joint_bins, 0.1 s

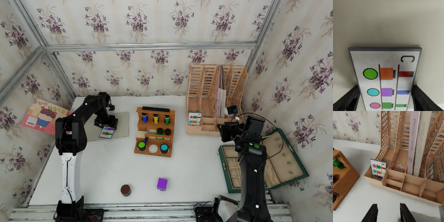R joints -22 61 52 -29 -30 -20, 321 -338 238, 83 22 -52, 25 -97 -1, 29. L joints -5 139 118 -68 0 6, 472 268 20, 3 0 -100, -18 -98 0, 74. Camera -127 -76 873, 65 -1 -76, -2 -100 0

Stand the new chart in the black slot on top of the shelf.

139 131 133 122 121 132 87 128 124 126 131 129 128 92
